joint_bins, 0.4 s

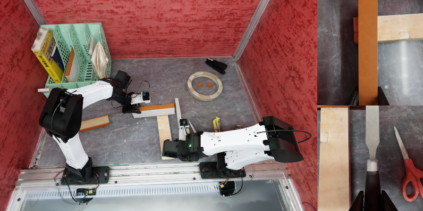R joints 82 72 37 -51 31 78, 118 -134 72, 53 -4 -85, 2 -100 6, 22. L joints -25 104 67 -38 30 60, 302 72 73, -1 -53 -85, -100 -1 1, 22. Camera -164 -1 848, 53 -3 -85, -4 -100 1

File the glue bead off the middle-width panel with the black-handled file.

133 143 134 145 127 121 0 128 128 128 128 128 128 0
